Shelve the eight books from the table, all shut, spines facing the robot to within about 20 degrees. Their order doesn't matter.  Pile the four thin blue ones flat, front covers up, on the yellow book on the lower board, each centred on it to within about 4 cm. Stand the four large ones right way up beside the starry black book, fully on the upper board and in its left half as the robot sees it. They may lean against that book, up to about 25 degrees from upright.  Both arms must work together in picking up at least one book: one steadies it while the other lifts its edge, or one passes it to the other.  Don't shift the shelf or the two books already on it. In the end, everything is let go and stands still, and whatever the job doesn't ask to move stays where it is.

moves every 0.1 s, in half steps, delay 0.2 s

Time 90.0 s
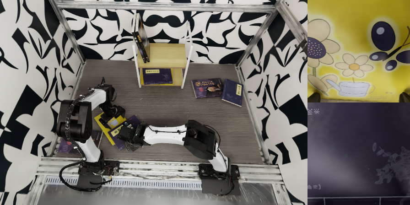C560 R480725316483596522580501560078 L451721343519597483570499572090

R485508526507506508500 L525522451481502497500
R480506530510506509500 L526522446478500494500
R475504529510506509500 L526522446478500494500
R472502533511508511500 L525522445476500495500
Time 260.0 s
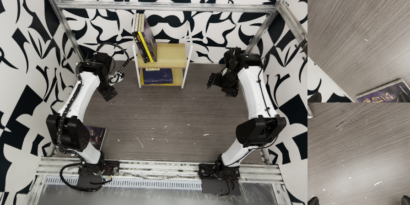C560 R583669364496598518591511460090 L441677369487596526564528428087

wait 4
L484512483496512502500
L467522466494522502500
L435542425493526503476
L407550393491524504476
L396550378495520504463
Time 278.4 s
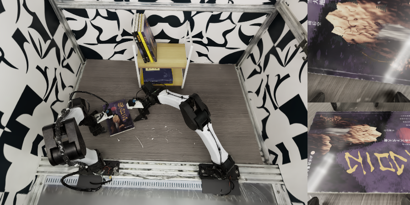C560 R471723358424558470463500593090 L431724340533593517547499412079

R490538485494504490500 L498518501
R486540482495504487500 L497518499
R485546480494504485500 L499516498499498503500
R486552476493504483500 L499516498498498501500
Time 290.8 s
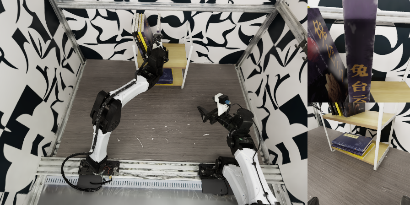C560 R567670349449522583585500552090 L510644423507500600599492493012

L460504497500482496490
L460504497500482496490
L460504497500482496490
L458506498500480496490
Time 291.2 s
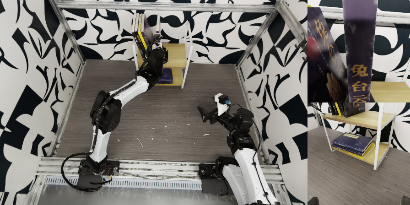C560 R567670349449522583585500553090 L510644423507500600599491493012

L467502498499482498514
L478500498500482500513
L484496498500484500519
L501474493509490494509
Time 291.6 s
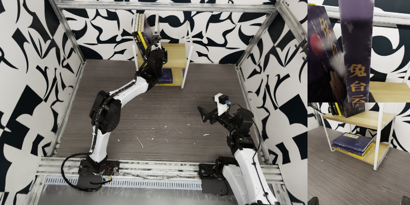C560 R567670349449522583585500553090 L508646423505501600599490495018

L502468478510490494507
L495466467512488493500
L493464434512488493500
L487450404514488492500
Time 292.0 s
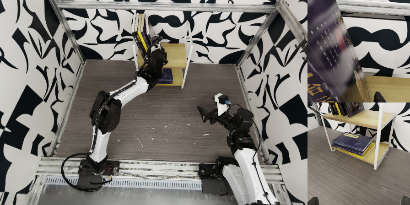C560 R567671349449522583585500553090 L507649422502504600600492499033

L491426367517492489513
L503404348520498485513
L512398385523500482507
L514406434525500481500
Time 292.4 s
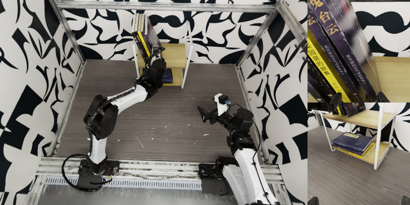C560 R567671349449522583585500553090 L505655409498510600600499502043

L504428479521498483500
L497450493516496487500
L500454494516496487500
L500452494516498487500
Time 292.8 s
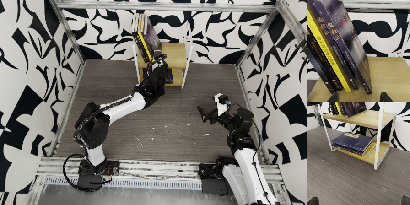C560 R567671349449522583585500553090 L507648398501506600600497500046

L501454493516498485500
L504460494513500488500
L504468494509500490500
L503476497506502493500
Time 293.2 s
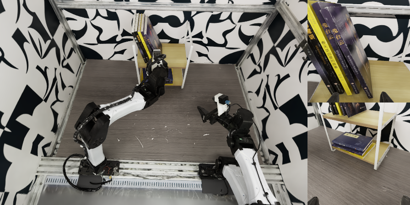C560 R567671349449522583585500553090 L507646398499502600600494501046

L503482497505502496500
L503484497
L503488497
L503492497
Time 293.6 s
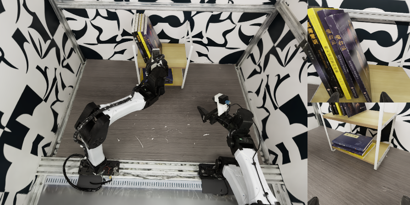C560 R567671349449522583585500553090 L506644398498499600600492502046

L504494498
hold
hold
hold
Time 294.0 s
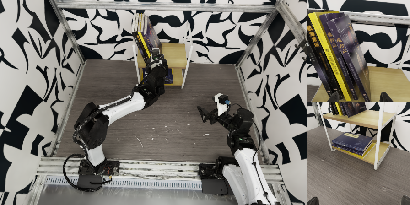C560 R567671349449522583585500553090 L506642397498499600600491502046

hold
hold
hold
L500504500
L500506500
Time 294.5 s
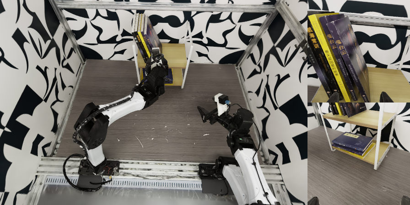C560 R567671349449522583585501553090 L506642397498498600600490502046

L500520485492518512500
L500534468485536521500
L468552437481550527514
L444566417478558531514
L420578405477560529520
L421580401478562524513
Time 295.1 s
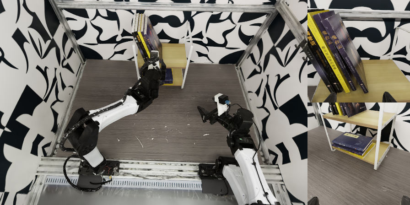C560 R567671349449522583585501553090 L502644388517505598599499483059

L426584392477564518520
L428590387478564515513
L425592386480558510512
L426592383481554506506
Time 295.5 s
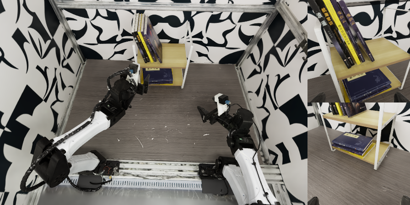C560 R567671349449522583585501553090 L485648374538512592592504462081

L431586390483546500500
L436582396484540498500
L440576412488528496500
L439572425487518495500
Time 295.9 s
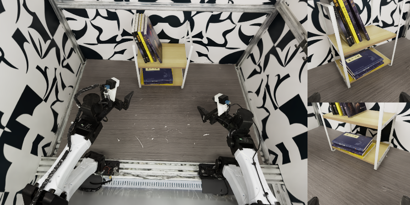C560 R567671349449522583585501553090 L467655357552513584585503447090

L457564446487512495500
L468556463489508494500
L494552481487510495500
L504548490485510495500
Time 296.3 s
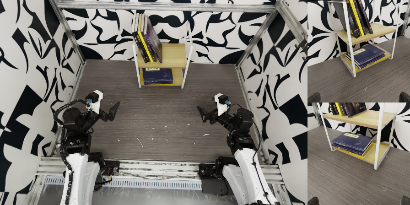C560 R567671349449522583585501553090 L453658346553509585585504447090

L507540497485508495500
L503536501488506496500
L501534502488504496500
L500532504488502496500
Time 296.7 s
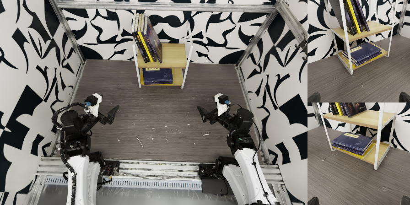C560 R567671349449522583585501553090 L454660344555510583583503444090

L500530504490502496500
L500524504492500497500
L499514503
hold
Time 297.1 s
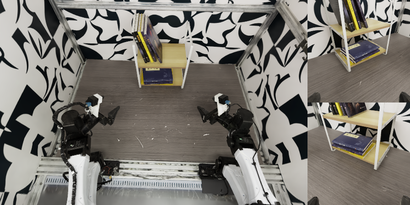C560 R567671349449522583585501553090 L454663344557513581582500443090

L498496501
L498496501
hold
hold
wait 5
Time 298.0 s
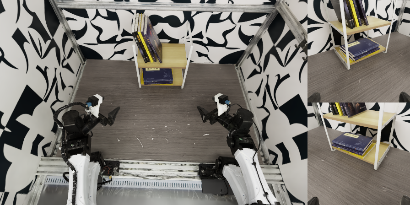C560 R567671349449522583585501553090 L454664345556514581582498443090

hold
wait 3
L502506516488490498500
L504512531476480495500
L530512546464478497486
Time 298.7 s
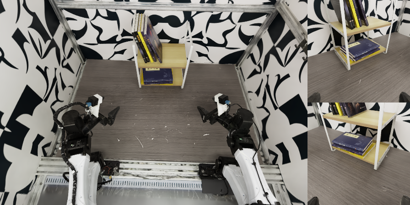C560 R567671349449522583585501553090 L454664345556513582583498444090

L546500555459476500486
L561492559459470506473
L563494565459462510480
L571494568462454518467
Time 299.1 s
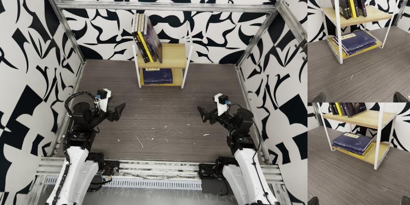C560 R567671349449522583585501553090 L465666351556530578583486446068

L575490573467446524477
L580486575477440529465
L578478574487436531476
L571474573498434531476
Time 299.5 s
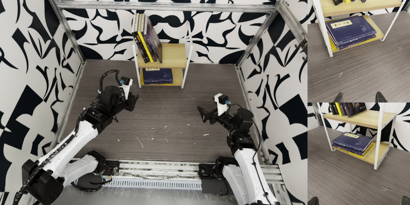C560 R567671349449522583585501553090 L486667361543552574590485459024

L569472569504434531488
L567470563514436529500
L567468559519438527500
L566466555525442520500
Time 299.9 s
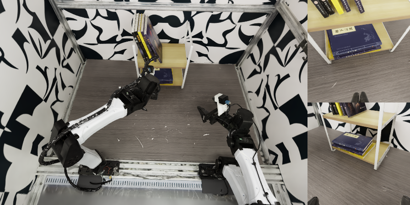C560 R567671349449522583585501553090 L503664372520557580598495479000

L567462553529446514500
L560474551528456510500
L553486552525464509500
L523510566514476518500
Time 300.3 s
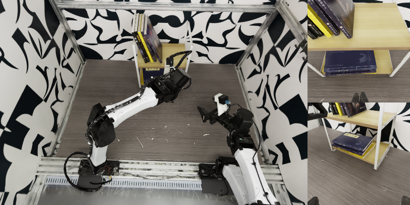C560 R567671349449522583585501553090 L522660384500548588600500501000

L500524584502484525500
L499496624512490508500
L500462664528492489500
L478498658518496497500
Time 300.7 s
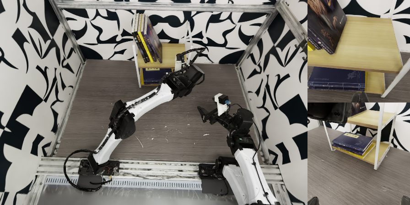C560 R567671349449522583585501553090 L532662396492541591600499510000

L483510596509500505500
L491526532495504515500
L507514495495504515500
L517500482496506510500
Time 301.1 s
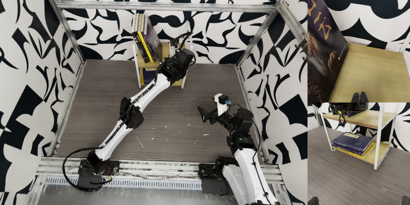C560 R567671349449522583585501553090 L527661421488532594598491515000

L512502482497504510500
L509510485496502510500
L506516489494500511500
L501514493497500508500
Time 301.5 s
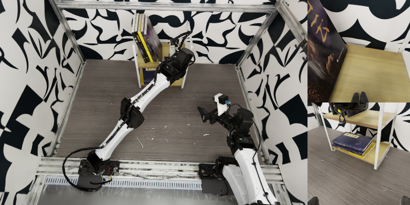C560 R567671349449522583585501553090 L528660421490532594599492513000

L497508497498498505500
L494500500
L494496500
L494494502
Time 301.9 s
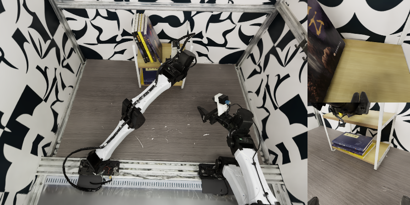C560 R567671349449522583585501553090 L529662419490534594599497511000

L496494502
L496496502
hold
hold
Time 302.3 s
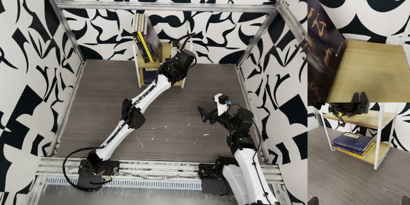C560 R567671349449522583585501553090 L528662419489533594599497512000

hold
L497506508498506501500
L493508516496512502500
L487514521494514502500
L477500522496516502500
L472454531506512489500
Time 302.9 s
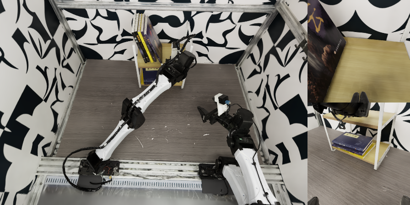C560 R567671349449522583585501553090 L528668419489537592599502511000

L470462532507510491500
L469472530507508491500
L469480525505506491500
L463486520502502495500
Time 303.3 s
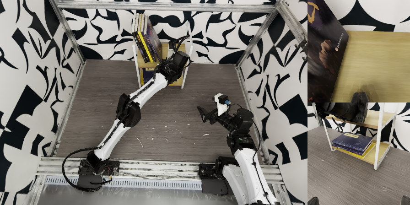C560 R567671349449522583585501553090 L524671424491538592600503508000

L457490517500496496500
L463492509
L462492502497494499500
L461494499497492499500
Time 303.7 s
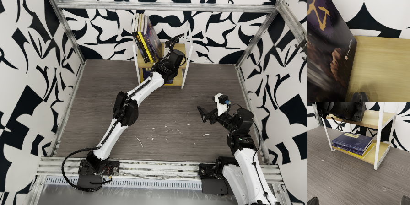C560 R567671349449522583585501553090 L520671428491536593600501510000

L458494498496490500500
L456494498496490500500
L452494500496488502500
L449494501496488502500
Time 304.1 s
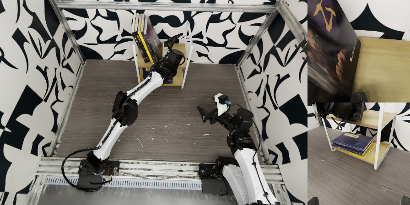C560 R567671349449522583585501553090 L519671428490536593599500511000

L446494500494488502500
L446494500494488502500
L448494500494488502500
L452494498495490504500
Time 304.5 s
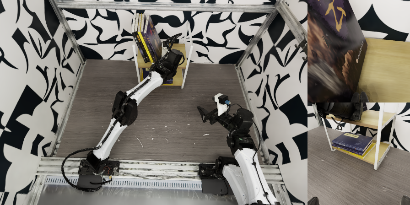C560 R567671349449522583585501553090 L517671428487536593599499514000

L454494497495490504500
L454494497495490504500
L456494498495490504500
L456494498495490504500
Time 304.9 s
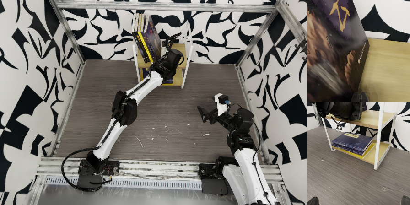C560 R567671349449522583585501553090 L516671428487536592599499515000

L461494499495492504500
L473492498
L486492497
L495492498
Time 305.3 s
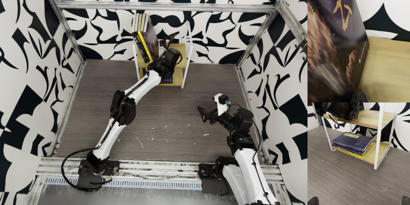C560 R567671349449522583585501553090 L512671428483538591598501518000

L496492500
L496492500
L496492502
L496492502
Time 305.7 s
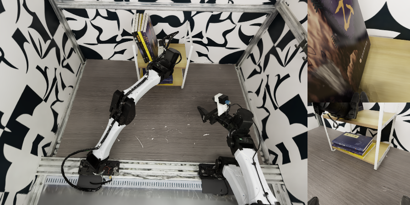C560 R567671349449522583585501553090 L511671428483538591598502518000

L498492501
L498492501
L498494501
L498494501
L498494501
L498494501
L498494501
L499494503
L499494503
L499494503
L501494502
L501494502
L519472499505510496500
L539450495507520495500
L541440473507522495500
L541434451508524493500
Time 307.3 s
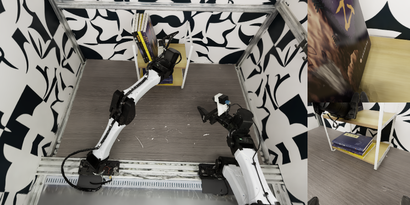C560 R567671349449522583585501553090 L511671428482538591598502518000

L540440408503524492500
L550456378501524493500
L554470363500524496500
L564478360501526493500
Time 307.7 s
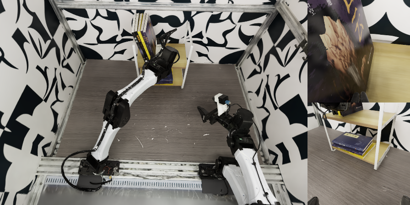C560 R567671349449522583585501553090 L507661418485537592599503515000

L567486369499530492500
L565494379496534491500
L556500399494542490514
L550508415489550489507
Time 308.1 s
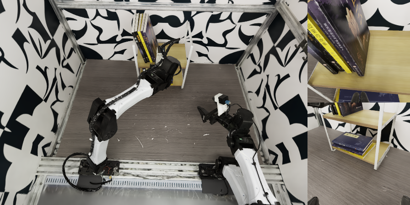C560 R567671349449522583585501553090 L509656399491537592600505508000

L520522416486562486525
L497530413484574487518
L470534404485580484538
L468520405492584480526
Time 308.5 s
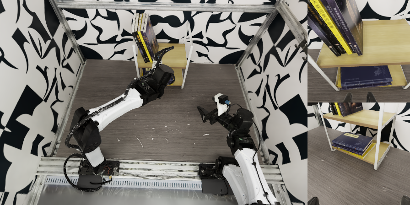C560 R567671349449522583585501553090 L504656384505542591600503493021

L472516399501586476540
L477516395507588475527
L472516395516582476526
L467508397522578476512
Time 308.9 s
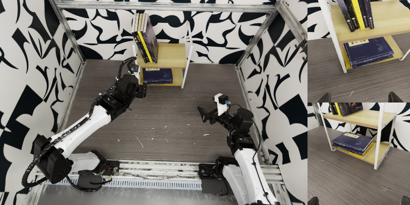C560 R567671349449522583585501553090 L483660370528545585596495471072

L472500404530570479506
L474494409536564483500
L481494421537554489500
L477496432537542496500
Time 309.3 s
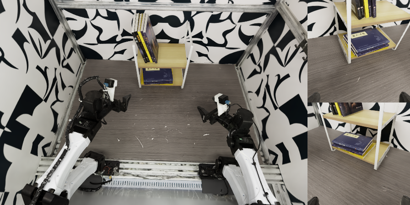C560 R567671349449522583585501553090 L461664355545531584589489456090

L492494449530536499500
L506496463524532501500
L531492476517536500500
L543496484511536500500
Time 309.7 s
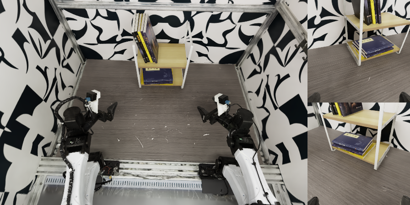C560 R567671349449522583585501553090 L449664348544519588590495457090

L547492489508536499500
L546492490506532500500
L542494492506530500500
L540494492506530500500
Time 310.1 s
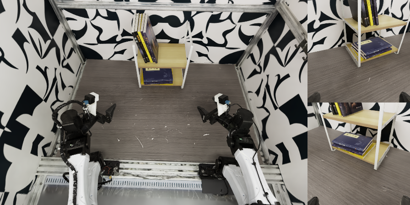C560 R567671349449522583585501553090 L449664347546516587588497453090

L536496494504526498500
L530498494502522499500
L523498493502516499500
L516498491502510499500
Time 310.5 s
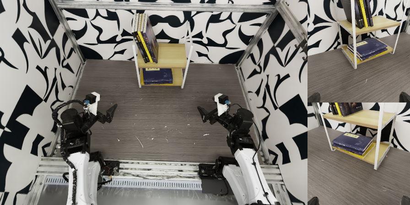C560 R567671349449522583585501553090 L451664347553515584585498447090

L509500494499506498500
L503502497
hold
hold
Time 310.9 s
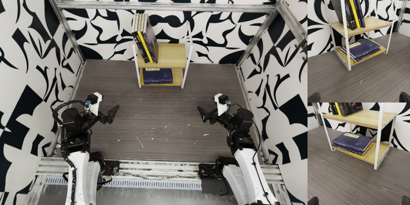C560 R567671349449522583585501553090 L453663346557514581582498443090

hold
hold
hold
hold
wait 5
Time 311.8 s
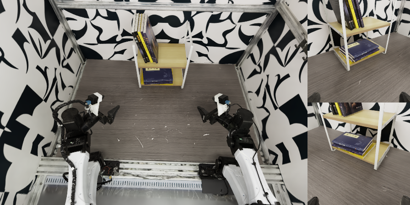C560 R567671349449522583585501553090 L454663346558514581581498442090

hold
hold
hold
